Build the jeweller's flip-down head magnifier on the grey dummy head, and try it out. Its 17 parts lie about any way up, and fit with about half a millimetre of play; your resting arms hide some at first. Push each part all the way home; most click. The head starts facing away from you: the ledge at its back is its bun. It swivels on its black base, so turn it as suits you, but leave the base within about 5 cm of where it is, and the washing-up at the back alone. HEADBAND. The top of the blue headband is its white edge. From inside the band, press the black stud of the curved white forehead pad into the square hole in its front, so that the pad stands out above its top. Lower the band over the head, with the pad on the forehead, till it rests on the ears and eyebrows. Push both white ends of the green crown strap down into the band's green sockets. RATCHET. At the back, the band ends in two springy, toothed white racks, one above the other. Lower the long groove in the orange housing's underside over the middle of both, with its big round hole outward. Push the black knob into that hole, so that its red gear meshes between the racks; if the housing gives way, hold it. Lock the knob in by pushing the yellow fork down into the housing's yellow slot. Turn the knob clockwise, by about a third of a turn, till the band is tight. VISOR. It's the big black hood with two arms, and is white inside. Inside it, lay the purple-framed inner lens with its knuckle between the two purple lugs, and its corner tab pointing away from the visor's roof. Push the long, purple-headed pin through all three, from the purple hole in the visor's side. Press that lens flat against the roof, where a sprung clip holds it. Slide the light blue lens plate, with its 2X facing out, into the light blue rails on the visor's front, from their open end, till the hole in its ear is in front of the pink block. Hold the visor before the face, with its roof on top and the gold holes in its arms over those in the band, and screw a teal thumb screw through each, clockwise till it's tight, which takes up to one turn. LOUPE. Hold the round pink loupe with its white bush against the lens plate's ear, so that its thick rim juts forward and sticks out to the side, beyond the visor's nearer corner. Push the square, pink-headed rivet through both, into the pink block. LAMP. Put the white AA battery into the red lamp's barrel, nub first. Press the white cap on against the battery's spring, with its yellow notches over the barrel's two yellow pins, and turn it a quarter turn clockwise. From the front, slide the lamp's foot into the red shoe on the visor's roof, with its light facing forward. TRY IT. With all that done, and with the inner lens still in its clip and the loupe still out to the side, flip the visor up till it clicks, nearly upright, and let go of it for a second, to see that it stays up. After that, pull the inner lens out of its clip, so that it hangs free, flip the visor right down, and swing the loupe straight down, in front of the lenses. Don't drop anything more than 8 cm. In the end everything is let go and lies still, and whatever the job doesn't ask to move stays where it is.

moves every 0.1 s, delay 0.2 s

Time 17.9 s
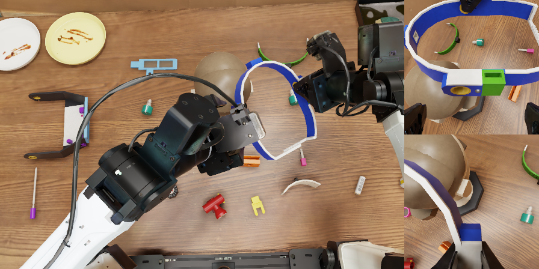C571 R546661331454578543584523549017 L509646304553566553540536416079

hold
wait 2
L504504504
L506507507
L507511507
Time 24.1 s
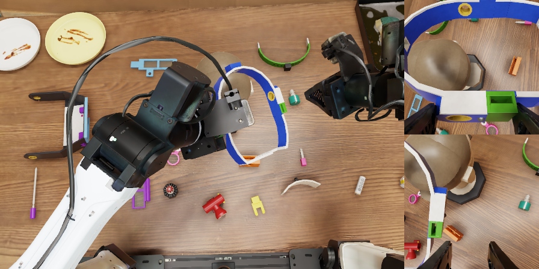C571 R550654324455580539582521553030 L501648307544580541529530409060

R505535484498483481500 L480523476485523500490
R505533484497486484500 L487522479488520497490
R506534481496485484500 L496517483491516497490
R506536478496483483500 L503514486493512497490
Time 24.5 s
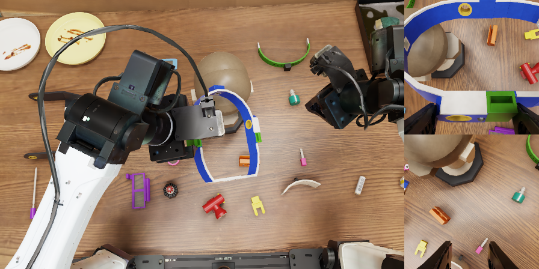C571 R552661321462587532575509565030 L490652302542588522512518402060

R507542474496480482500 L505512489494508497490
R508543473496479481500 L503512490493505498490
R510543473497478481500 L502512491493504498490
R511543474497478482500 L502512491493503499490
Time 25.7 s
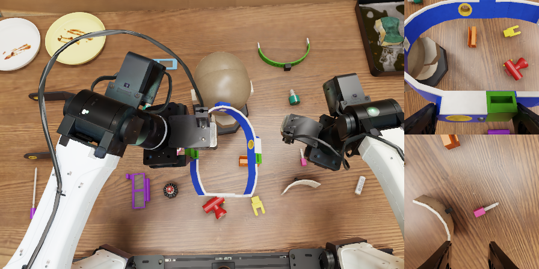C571 R556691303486599508534497594030 L489655298547587510501511401060

R509524482497488491500
R508520484498490492500
R508517486498492493500
R507515487499493494500
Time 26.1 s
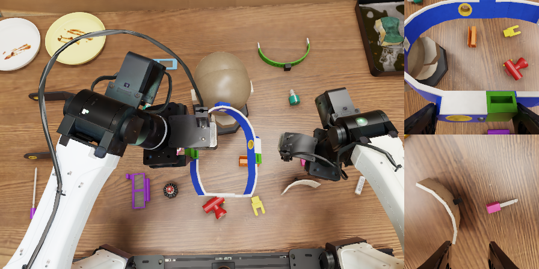C571 R558698298492600503522499597030 L489656298547587510501511401060

R506515488499494494500
R506514487498494494500
R506514488498494494500
R506513488498495495500
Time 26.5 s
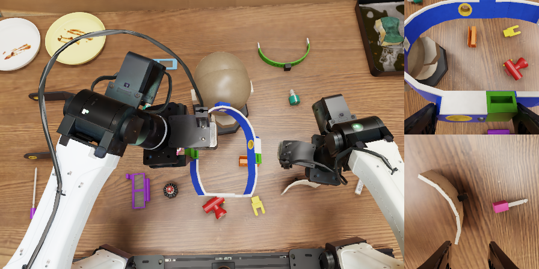C571 R559701296495600501517500599030 L489656298547587510501511401060

R505512489499496495500
R505509491499497496500
R504507492499497496500
R504507493499498497500
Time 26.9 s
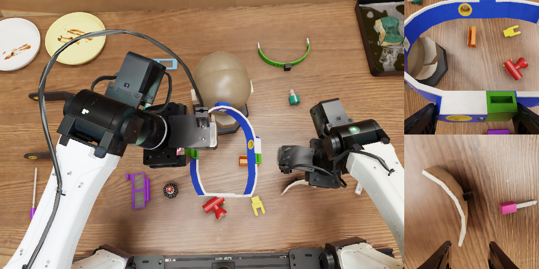C571 R560703295496600500513501599030 L489656298547587510501511401060

R504507493499498497500
R504506493499498497500
R503505494500499497500
R502503497
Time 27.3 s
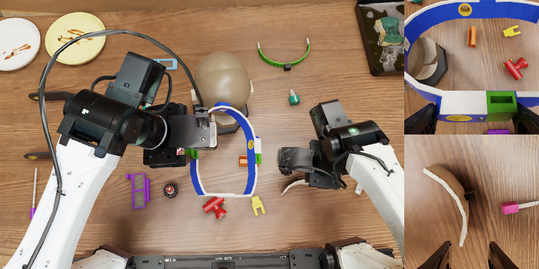C571 R560704294497600499512501599030 L489656298547588510501511401060

R501501499
hold
hold
hold
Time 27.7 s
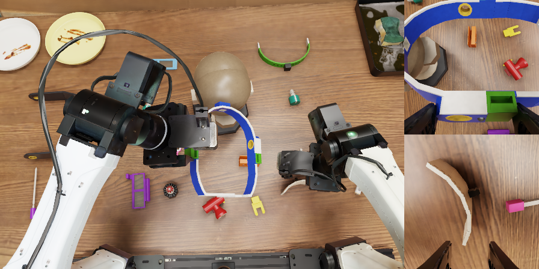C571 R561705293499600500511500599030 L489656298547588510501511401060

R499510499
R499517499
R500520496499500500500
R500518496
R500515496
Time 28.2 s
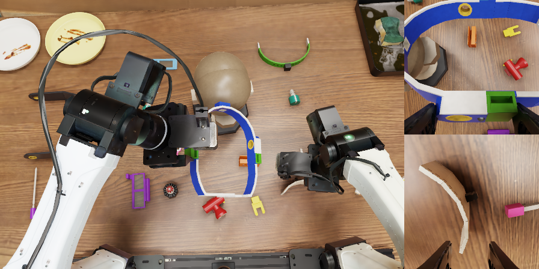C571 R560708294499600502510498599030 L489656298547588510501511401060

R500513497
R500513497498500500500
R500513497
R500513496
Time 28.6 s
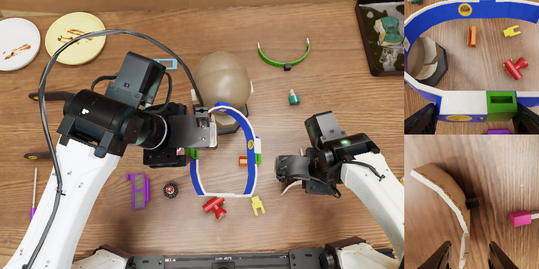C571 R560712293499600503510497599030 L489656298547588510501511401060

R500512497
R500509497
R500506497
R500505497
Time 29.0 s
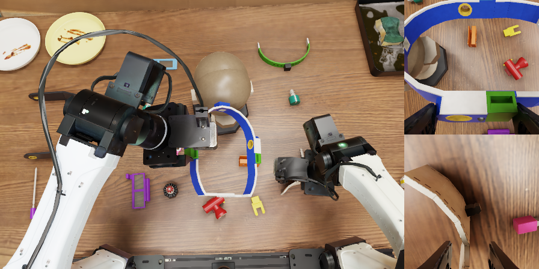C571 R560715293498600503510497599030 L489656298547588510501511401060

R500504497
R500503498
hold
hold
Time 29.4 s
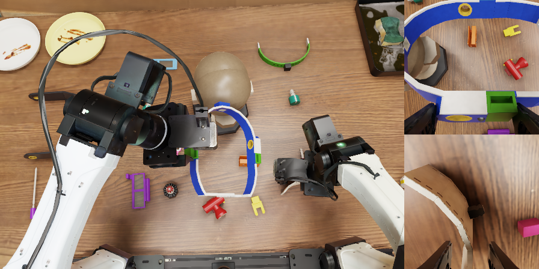C571 R560716293499600502510499599030 L489656298547588510501511401060

hold
hold
R500500500501500500470
R500500500501500500470
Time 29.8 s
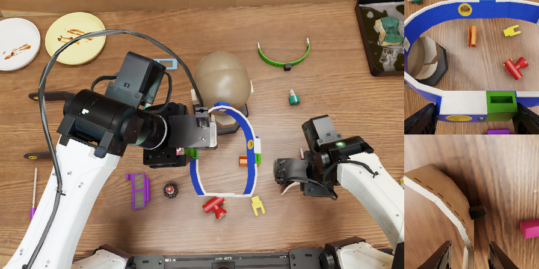C571 R560717292499600501510499600030 L489656298547588510501511401060

R500500500501500500492
hold
hold
hold
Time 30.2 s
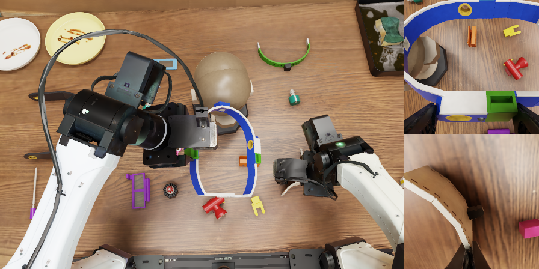C571 R560716292499600501510499600004 L489656298547588510501511401060

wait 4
R499486502
R499471504
R497458510503500501497
R493450526510501503497
R492450530511501503497
R492452529510501503497
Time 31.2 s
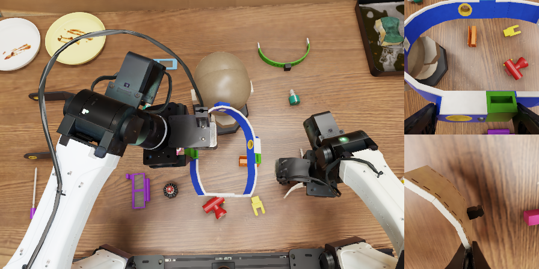C571 R561710291500600498510502599004 L489656298547588510501511401060

R490452526510501504497
R489451524509501505497
R488452521509501506497
R485452519509501507497
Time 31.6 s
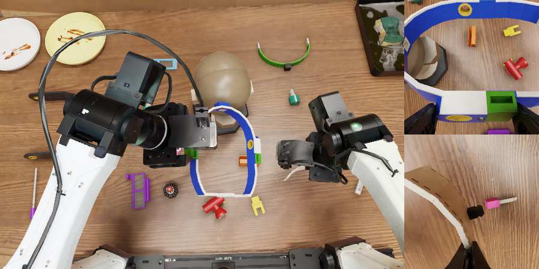C571 R559698298498600505511495599004 L489656298547588510501511401060

R483452516508501509497
R482452515508502509497
R481452513508502511497
R479453510508502512497
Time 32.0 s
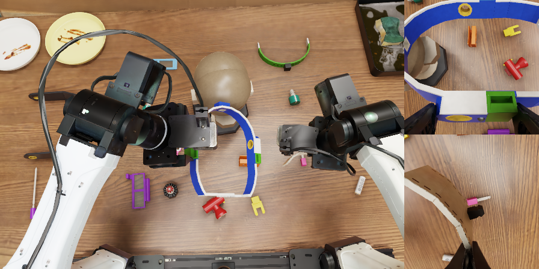C571 R556684303495599512512488599004 L489656298547588510501511401060

R478453508508502513497
R476453505507502514497
R474452503506502515497
R474453502506502516497
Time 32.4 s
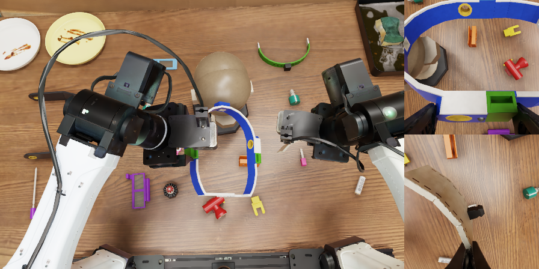C571 R551669306486597521515481597004 L489656298547588510501511401060

R471455500505502517497
R469456498504501519497
R468457497503501519497
R464460498499501521497
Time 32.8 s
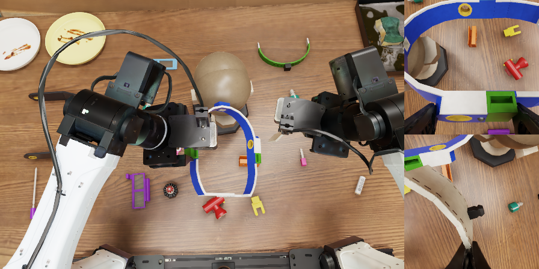C571 R545658307476593527519478596004 L489656298547588510501511401060

R460463498496500522497
R464471499496500519497
R465487504491500516497
R464498510487500513497
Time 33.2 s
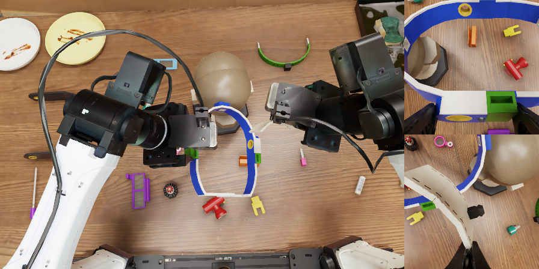C571 R534646307459587527524481595004 L489656298547588510501511401060

R469502512487500511497
R473511512489501508497
R477514511492501506497
R479518510493500504497
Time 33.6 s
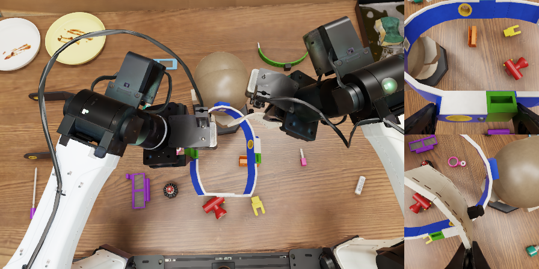C571 R526649310452586517525496597004 L489656298547588510501511401060

R486519505492500502497
R487518502494500502497
R486514501497500503497
R486513499498500503497
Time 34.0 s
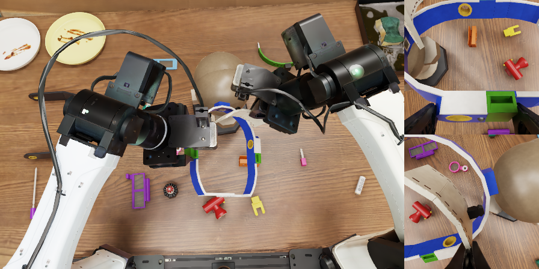C571 R520656314451586511526503596004 L489655298547588510501511401060

R489511498498500502497
R491508498
R493505499
R494504499
